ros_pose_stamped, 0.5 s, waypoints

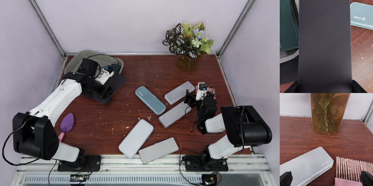R 362 -306 99, 96 -5 -26, -3 -100 7, 94. L 338 192 156, 38 -28 -88, -58 -81 1, 68. Camera -111 10 846, 53 0 -85, 0 -100 0
right_pose: {position: {x: 0.3616, y: -0.3062, z: 0.0987}, orientation: {x: 0.795, y: 0.006, z: 0.605, w: 0.037}}
right_gripper: {position: 0.0941}
left_pose: {position: {x: 0.3377, y: 0.1920, z: 0.1564}, orientation: {x: 0.924, y: -0.295, z: 0.230, w: 0.078}}
left_gripper: {position: 0.0677}

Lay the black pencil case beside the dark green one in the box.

right_pose: {position: {x: 0.3616, y: -0.3062, z: 0.0988}, orientation: {x: 0.795, y: 0.006, z: 0.606, w: 0.037}}
left_pose: {position: {x: 0.5095, y: 0.2866, z: 0.1308}, orientation: {x: 0.953, y: -0.177, z: 0.227, w: 0.096}}
left_gripper: {position: 0.0500}
